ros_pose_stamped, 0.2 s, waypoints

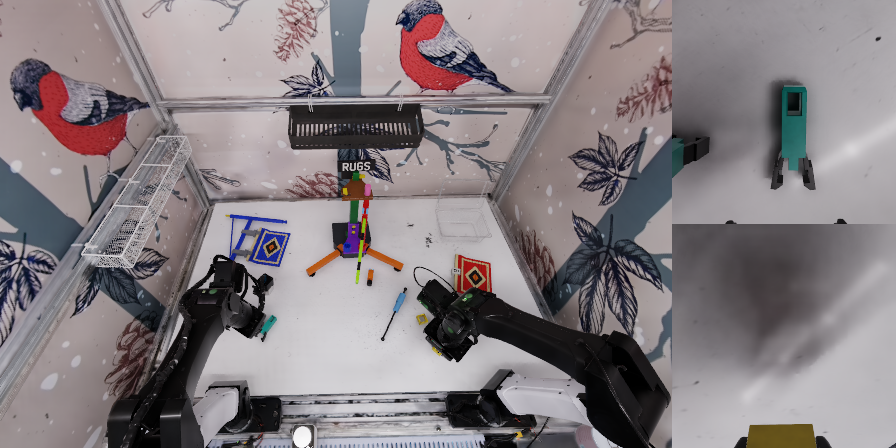R 138 -205 52, 0 0 -100, -75 -66 0, 25. L 203 283 93, 23 -13 -96, -53 -85 -2, 37. Camera -126 65 876, 65 -1 -76, -2 -100 -1
right_pose: {position: {x: 0.1378, y: -0.2052, z: 0.0519}, orientation: {x: 0.912, y: -0.411, z: 0.000, w: 0.000}}
right_gripper: {position: 0.0252}
left_pose: {position: {x: 0.2034, y: 0.2834, z: 0.0931}, orientation: {x: 0.952, y: -0.275, z: 0.131, w: 0.029}}
left_gripper: {position: 0.0373}

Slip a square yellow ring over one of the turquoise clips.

right_pose: {position: {x: 0.1377, y: -0.2053, z: 0.0519}, orientation: {x: 0.912, y: -0.411, z: 0.000, w: 0.000}}
right_gripper: {position: 0.0000}
left_pose: {position: {x: 0.1958, y: 0.2822, z: 0.0889}, orientation: {x: 0.952, y: -0.276, z: 0.125, w: 0.037}}
left_gripper: {position: 0.0385}
